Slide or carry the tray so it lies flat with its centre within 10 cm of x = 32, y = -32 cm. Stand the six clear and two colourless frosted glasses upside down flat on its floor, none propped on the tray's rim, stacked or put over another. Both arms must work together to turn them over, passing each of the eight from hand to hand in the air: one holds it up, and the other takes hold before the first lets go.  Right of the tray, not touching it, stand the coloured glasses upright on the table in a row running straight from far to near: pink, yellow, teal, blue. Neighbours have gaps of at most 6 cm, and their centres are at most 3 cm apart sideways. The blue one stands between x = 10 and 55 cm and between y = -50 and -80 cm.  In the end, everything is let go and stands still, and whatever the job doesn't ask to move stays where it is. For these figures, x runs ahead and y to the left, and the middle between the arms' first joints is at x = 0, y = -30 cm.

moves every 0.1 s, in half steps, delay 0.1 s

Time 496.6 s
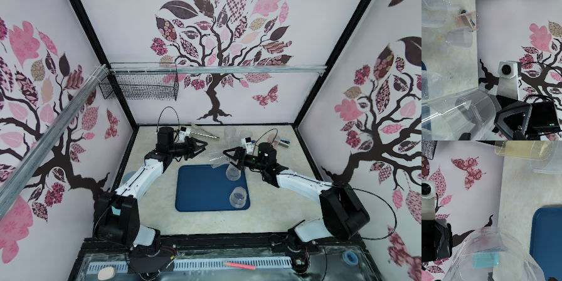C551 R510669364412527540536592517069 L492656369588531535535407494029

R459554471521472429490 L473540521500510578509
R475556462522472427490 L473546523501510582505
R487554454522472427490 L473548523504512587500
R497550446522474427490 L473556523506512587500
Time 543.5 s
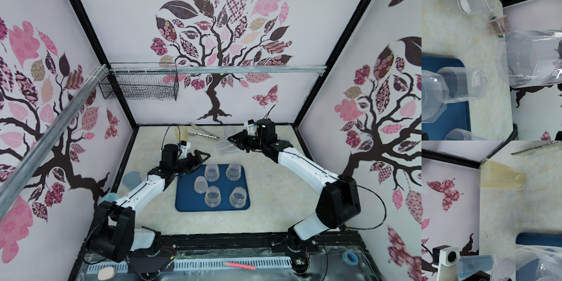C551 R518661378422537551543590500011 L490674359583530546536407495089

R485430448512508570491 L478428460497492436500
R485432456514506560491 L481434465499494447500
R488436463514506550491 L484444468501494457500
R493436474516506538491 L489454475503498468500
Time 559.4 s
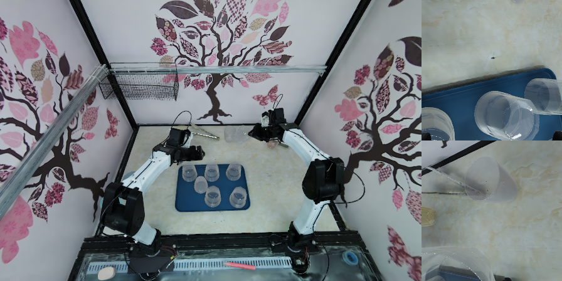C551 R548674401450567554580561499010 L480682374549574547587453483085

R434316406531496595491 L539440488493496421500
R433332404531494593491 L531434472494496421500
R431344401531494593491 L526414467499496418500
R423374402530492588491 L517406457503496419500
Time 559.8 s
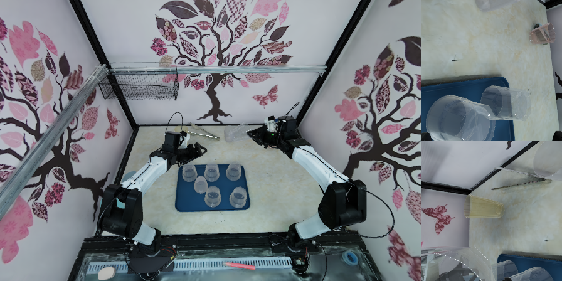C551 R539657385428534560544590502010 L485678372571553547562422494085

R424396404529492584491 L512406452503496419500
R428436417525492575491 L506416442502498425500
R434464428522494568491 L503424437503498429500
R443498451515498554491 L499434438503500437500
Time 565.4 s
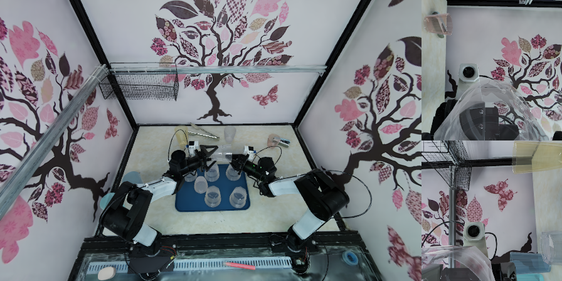C551 R515674367416498555497600499010 L505666364588502547501400501085

hold
hold
L502500500500500500460
L502500500500500500460
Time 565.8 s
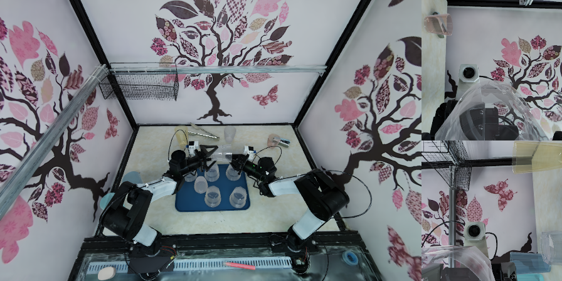C551 R515674367416498555497600499010 L505666364588502547501400502069

L502500500500500500460
L502500500500500500460
L502500500500500500460
hold
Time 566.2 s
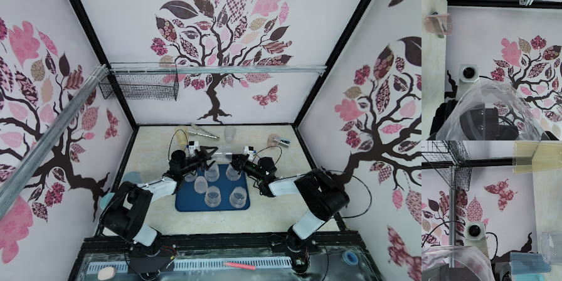C551 R515674367416498555497600499010 L505666364588502547501400502069

R500500500500500500521
R500500500500498500521
R500500500500498500517
L498496502
R508504493498496498500 L487504495499504504490
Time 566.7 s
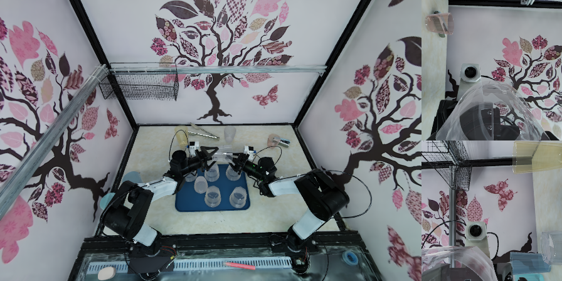C551 R515674367416498555497600499030 L506666364588502547501400503069

R517508489499492496500 L478512489498508508490
R539518490498492489500 L457520481497510514490
R560530495496496483500 L440524475498508520490
R567528500497500475500 L433526459498508530490
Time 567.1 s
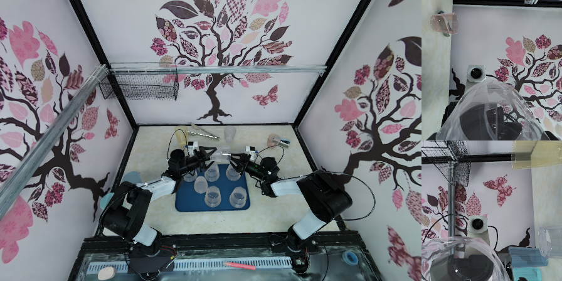C551 R519674366415499553499600499030 L502667364589505546504400503069

R561528501499498467500 L439530442496512536490
R547532500501496457500 L447528425499516543490
R538538502503496449500 L450528418498518547490
R533524509509496440500 L451522414500520549490
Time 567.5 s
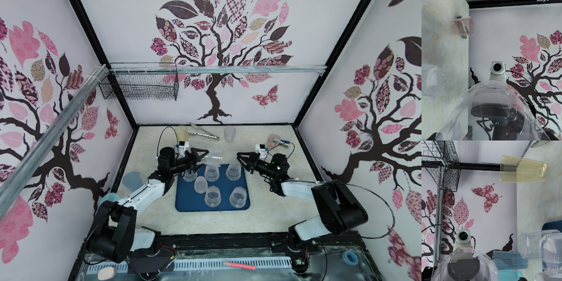C551 R530675367417509555513599503030 L492667359587518545520402500069

R534508515516496436500 L451514414503520552490
R535502526521498431540 L445512413506520557490
R538506533522500427540 L442518410505520560490
R535524546520502425540 L438524417508518567490
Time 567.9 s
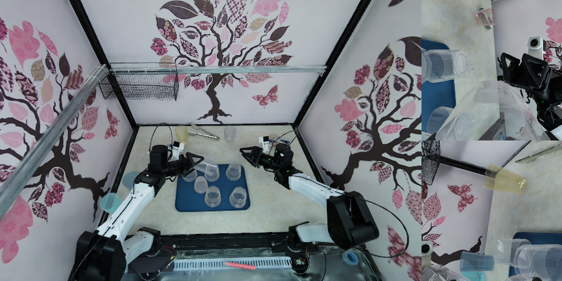C551 R534670371421523557539590518059 L485664349583535542543410491069

R535532557521504423522 L437528423509516572490
R530546572521506423513 L437536431510514576490
R527560582519508420500 L437542439512514578490
R524568589517508420500 L444550447511514580490
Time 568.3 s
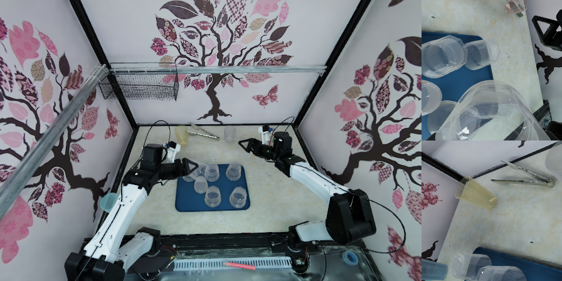C551 R537669381432538563566568530090 L477664342570557543569430481069

R519566592519506420500 L449552452513514581490
R512562595520506425500 L455554460514514579490
R510562596519506428500 L456552466515512575490
R507562591516506434500 L463548474514510568490
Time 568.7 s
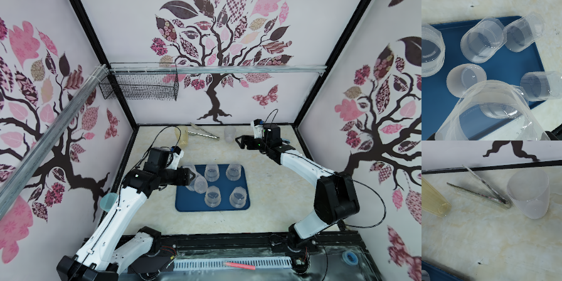C551 R538677397451551571587533536090 L472671335546577543588466468069

R506558587515506442500 L467546481511510562490
R505552573511504451500 L471546482509508551490
R503546562509504459500 L473550484505506544490
R502540546504504470500 L475550482499504535490
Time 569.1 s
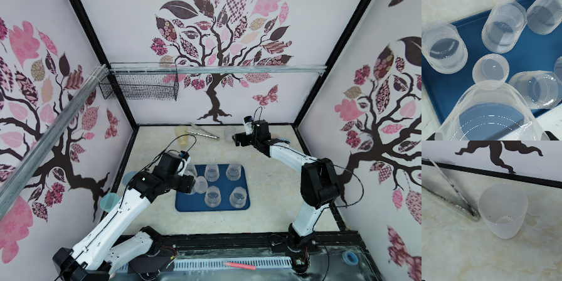C551 R537684409465555576592508537090 L471675333530583547591490459069

R499538535501504478500 L479544483496504528490
R501530523499504485500 L481534486496502520490
R501524515498504489500 L483528486495500515490
R502520511497504493500 L483526486494500511490
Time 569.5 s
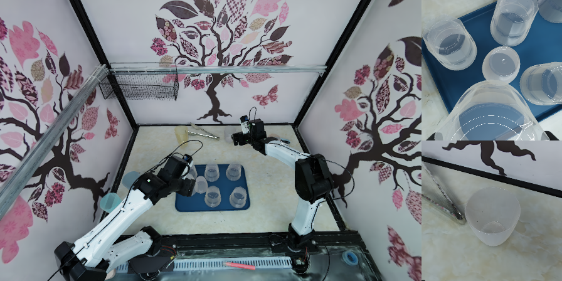C551 R537686412469556577593501537090 L471677333525584548591498458069

R500518508497502495500 L485524486492500510490
R500518508497502497500 L485524486492500509490
R500518508497502497500 L485524486492500509490
R500518508 L486520487492500507490
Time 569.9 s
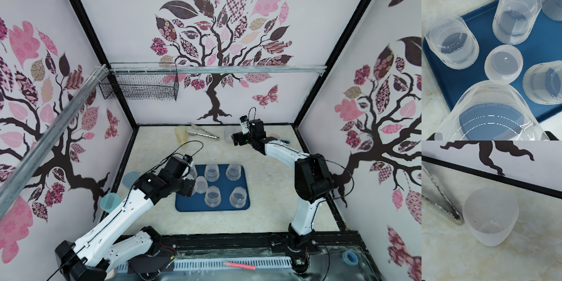C551 R537686412470556577593499537090 L470678333523585548591499458069

R501512504 L490512490495500505490
R500506502 L493504494
L497502497
hold
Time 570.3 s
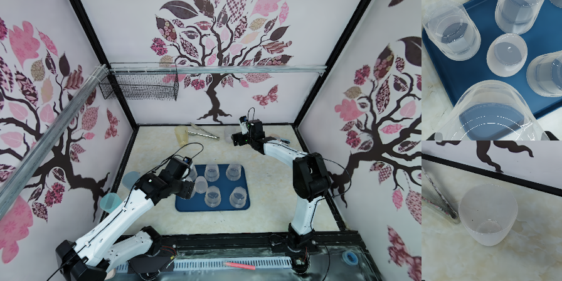C551 R537688413471557577593499536090 L469680331521587545590501457069

R500504498
R501506496
R500504498
R500504498
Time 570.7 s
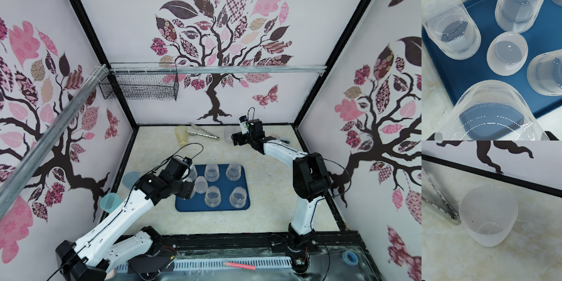C551 R537688413471557577593499536090 L469680331521587545590501457069

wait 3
R496510507 L503504505502500498490
R492518517 L507510508505500497490
R487534534 L508522510507500495490
R480540545 L509530514510498494490
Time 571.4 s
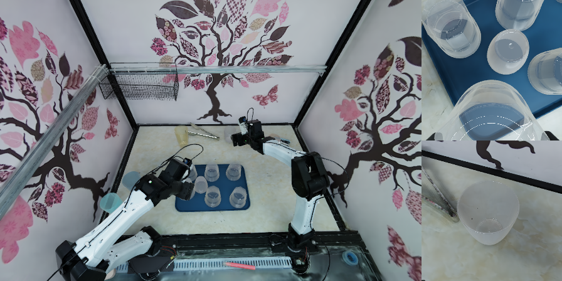C551 R537691414471559575593499536090 L468682331520587545590501457069

R474544562 L509546514510498494490
R470548571506500501500 L511556515510498492490
R469542577507500504500 L510560512508498493490
R469538575507500504500 L512554513508500493490
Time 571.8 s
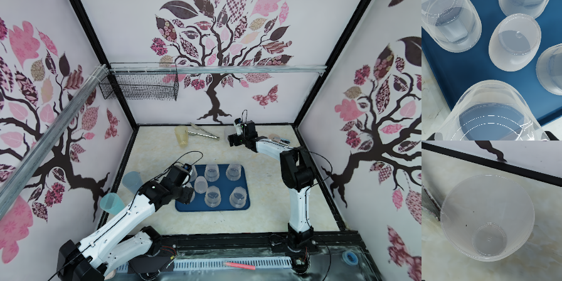C551 R533702423472561574593499537090 L467693330519587545591502458069

R474524564507500504500 L512542513508500493490
R478516557507500504500 L512536513506500493490
R483508541507500504500 L510526510505500495490
R487506530505500503500 L510520508503500497490
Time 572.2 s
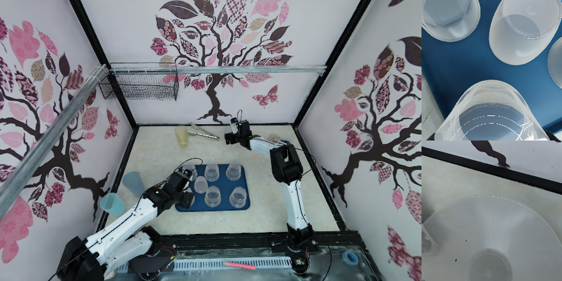C551 R530709432472560575593498537090 L467702329519588544591502458069

R492502517 L510508508
R494496511 L510502508
R496492507 L509498508
R496490507 L509500506
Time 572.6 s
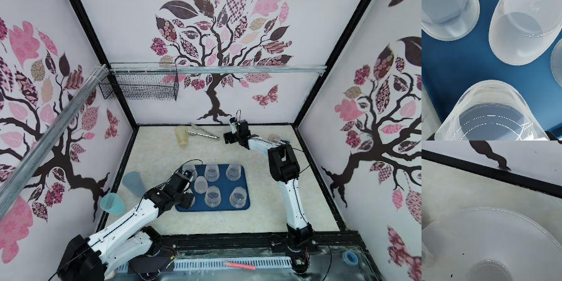C551 R529711435471560575593498537090 L467704330519587545591502458069

R496492507 L507500506
R497492505 L507500506
R497494505 L507500504
R497498503 L505500503
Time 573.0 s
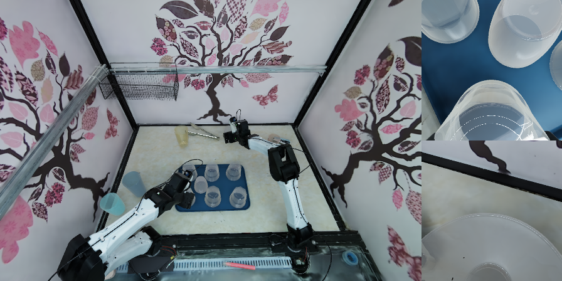C551 R529710435471559576593498537090 L467704330520587545591502458069

R497498503
hold
hold
hold
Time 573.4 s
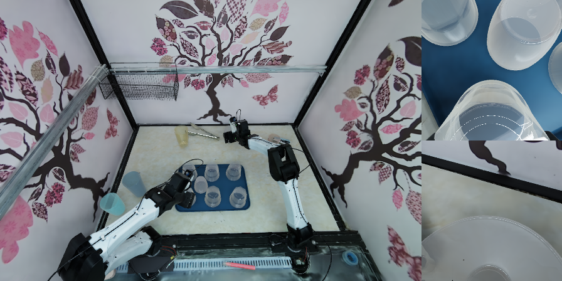C551 R529710435471558576593499537090 L468704331520587545591501458069

hold
hold
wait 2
R500500500500500500460 L500506500
R500502500500500500460 L502514500500500498490
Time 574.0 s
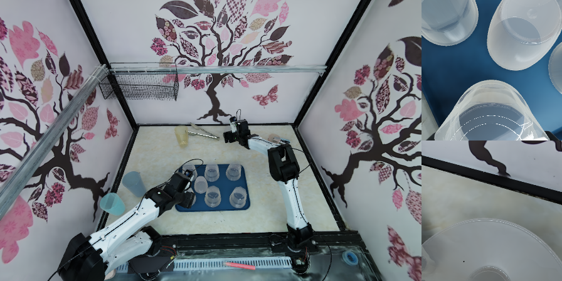C551 R528710436471558576593499536073 L468704331520587545591501458069

R500502500500500500460 L500514500500500498516
R500502500500500500460 L500512498500500500516
R500502500500500500460 L502504500500500498515
hold
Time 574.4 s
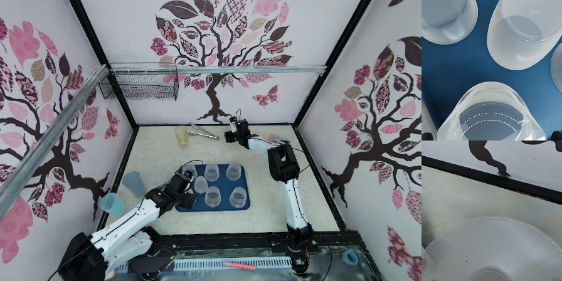C551 R528710436471558576593499536073 L468705331521586546591501458083

R501494496497500497490 L492498488493500503500
R504484493495500497490 L486492479488500508500
R502460490492502498490 L494462480489502504500
R499436487491502502490 L507430487493504496500
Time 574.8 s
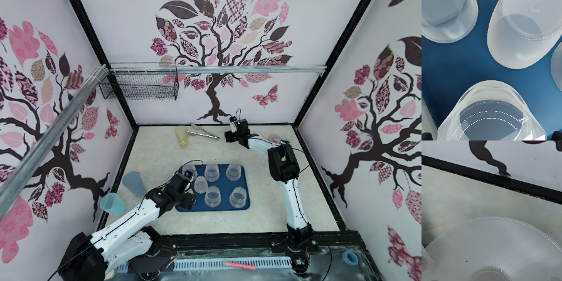C551 R528710436471559575593499536073 L467705330520587545591501458084

R493396484495504513490 L523408507496502483500
R489362477497506524490 L531404517496500472500
R485334458498508538490 L537420528492496463500
R480308442501510551490 L543438538487494456500
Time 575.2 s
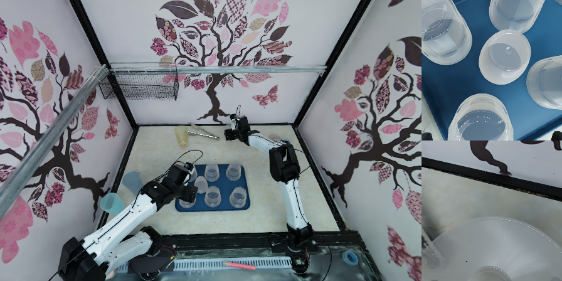C551 R527702433470562573594507533073 L472689335530583547591491458084

R476304421501512564490 L549454549483492445500
R474328402495512571490 L558452564485492435500
R474356394492512574490 L563444571487490428500
R474370394491512578490 L568434576488490422500
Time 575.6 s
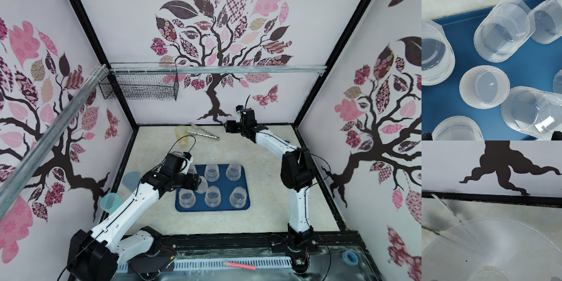C551 R523677422458552575590536526073 L478685344546578542588465469084

R474382394493514580490 L561426568489490418500
R476384395496514583490 L552422560491490416500
R478394395500516586490 L541418546493490417500
R481402396502516586490 L532422531491490416500
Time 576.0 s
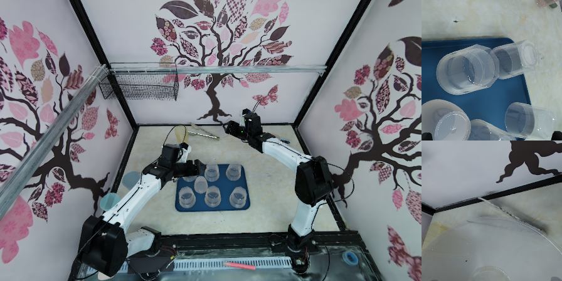C551 R520668407449542575576563516073 L484679353566562543574436479084

R485418397502516586490 L521432517489492418500
R491426398502518586490 L512430509489492418500
R495440401502518584490 L504428499493492421500
R499448402503518582490 L498426489496492423500
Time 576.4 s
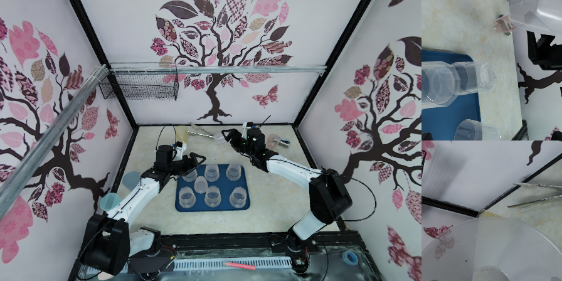C551 R514665387440525576545589506073 L486673357581534547542409493084

R501458410502518574490 L494432482498492432500
R504466417502516568490 L492438480499494440500
R506468432502516558490 L494446482500496451500
R510474443502514547490 L491456484500496461500
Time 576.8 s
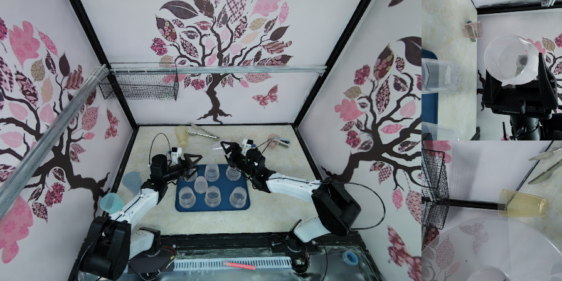C551 R510668373439514578521598499073 L485670354585515550517401501084

R513474460503512535490 L493466486502498472500
R513478468505508526490 L492476488502498480500
R516472481506508518490 L493478492504498489500
R519474490508506512490 L495482497506500493500
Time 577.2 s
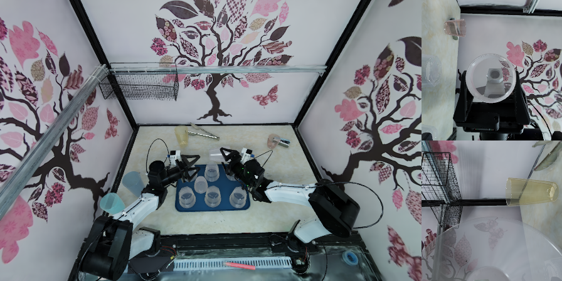C551 R509669366439507579507600496073 L485668352586505551503400505084

R519474496507506508490 L497484497507500495500
R519478496507506506490 L496488499507500497500
R519482496505506505490 L496492499
R517482496505506503490 L496496499
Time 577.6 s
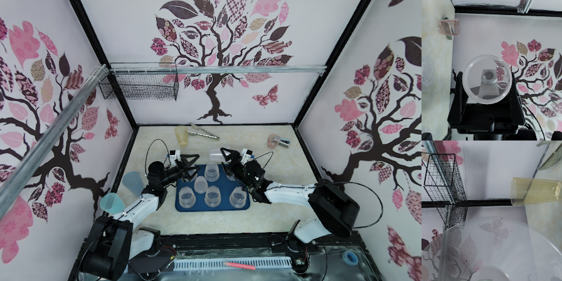C551 R509668366439505579504600497073 L485666352586502552501400503084

R515482495503504503490 L497498497
R511484498
R504492499
hold
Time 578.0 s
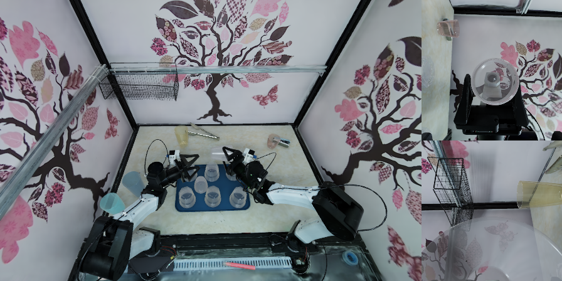C551 R511665366441502581502600499073 L484666352586502552501400502084

R500508500
R500506500
R500506500
R500504500
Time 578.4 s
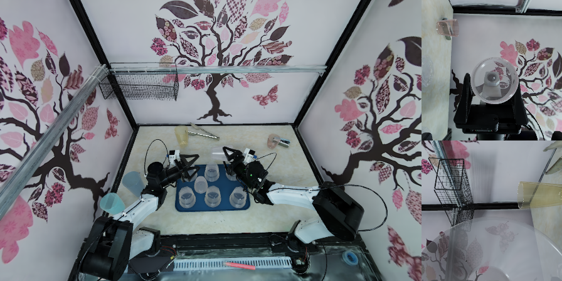C551 R511665366441502581502600499073 L484666352586501551501400502084

R500504500
R498504500
R498504500
R500504500
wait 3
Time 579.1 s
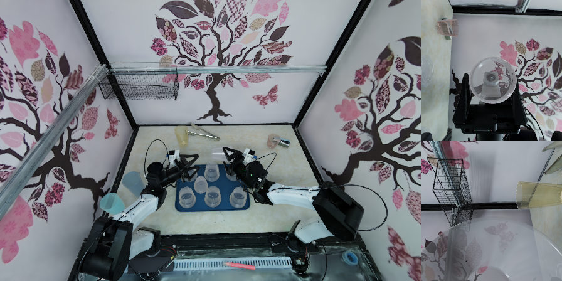C551 R511666366441503581503600498073 L484666352586501551501400502084

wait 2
L506498510500498500500
L511494517502496500500
L529494529
L545492540502500500500
L565486551502502498500
L572482554504502499500
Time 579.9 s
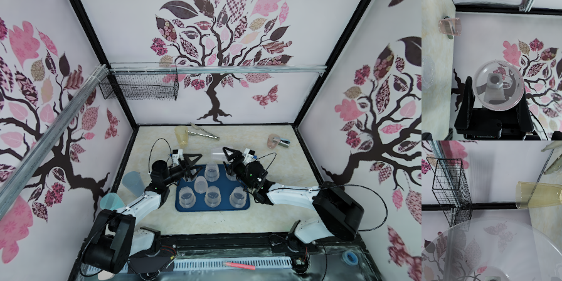C551 R511666366441503581503600498073 L490667356587503550502400504084

L571482550
L564482544505500497500
L550486535
L541488529
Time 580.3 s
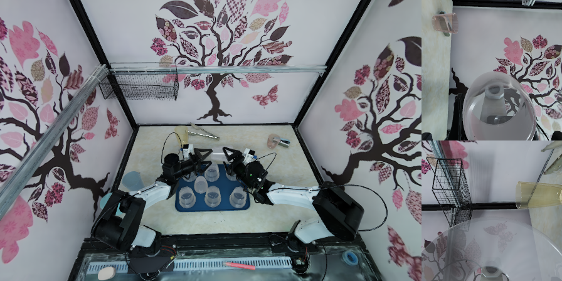C551 R511666366441503581503600498073 L499667361588503547502400503084

L524488520
L515488516
L509488514
L510488512
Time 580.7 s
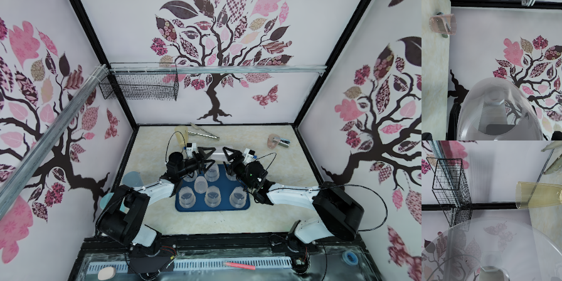C551 R511666366441503581503600498073 L502667362588503548502400502084

L510488512
L510490510
L509492508
L505498505
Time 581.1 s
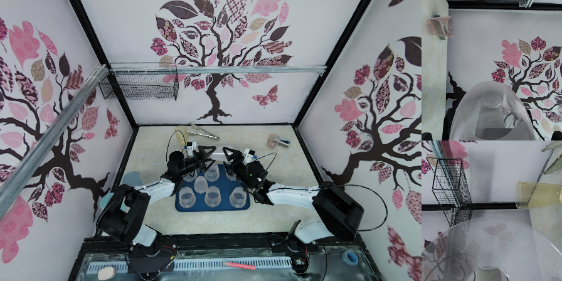C551 R511666366441503581503600498073 L503666363588502548501400501084

hold
hold
hold
hold
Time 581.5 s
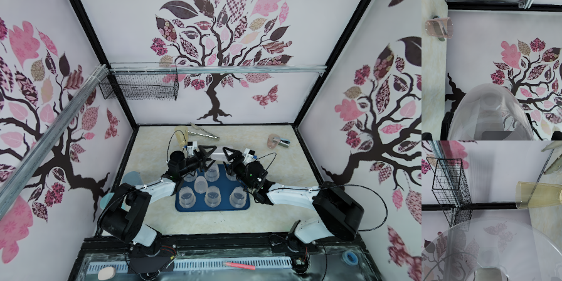C551 R511666366441503581503600498073 L503666364587502549501400501084

hold
L500500500500502502460
L502500500500502502460
L502500500500502502460
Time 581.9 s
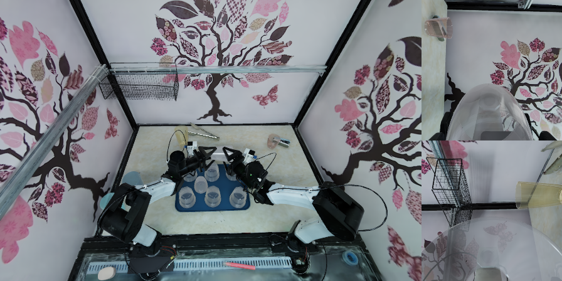C551 R511665366441503581503600499073 L504666364587502549501400502057

L502500500500502500460
L500500500500502500460
L500500500500500500460
R500502500500500500518
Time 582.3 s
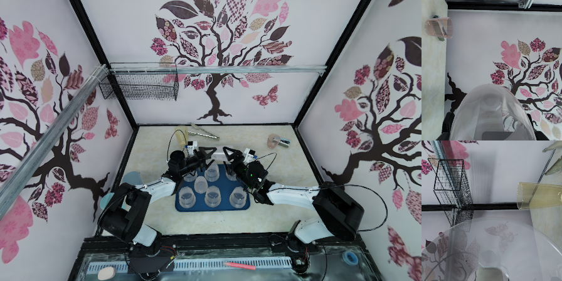C551 R511665366441503581502600499073 L504665364587502549501400502057

R500502500500500500518
R500502500500500500517
hold
R510504492 L491506496499504504490
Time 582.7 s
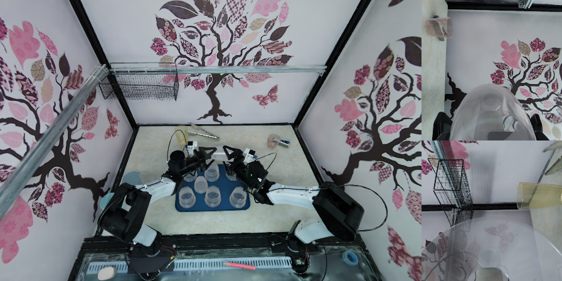C551 R511666366441503581503600499090 L504665364587502549501400502057

R517508485498498498500 L482512490497508505490
R531514470497496493500 L468518489497508512490
R537514459496492491500 L455520490501506516490
R550526456492488482500 L463516484503506525490
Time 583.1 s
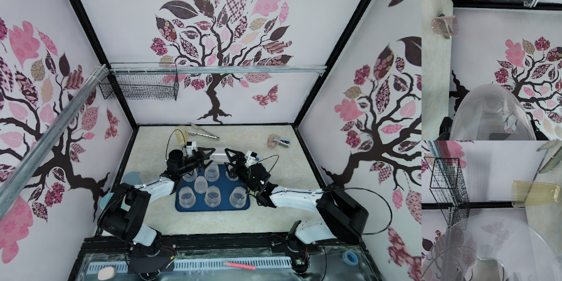C551 R515667361440505580505600498090 L500668365588506547505400504057

R560538460487484473500 L474516478505510532490
R566544477484482460500 L494514472507514542490
R567552492482478449500 L502514474510516549490
R572558518479478438500 L506510471514520556490
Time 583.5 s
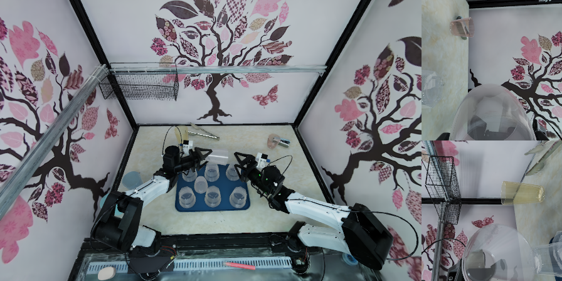C551 R526668358439512578515599496090 L497668363588517545519402500057

R574552534474476429500 L508510465515522563490
R579532550475476427460 L512510464518524569490
R582528555475474425460 L512510464521524572490
R587540553470474422466 L508520465523522574490
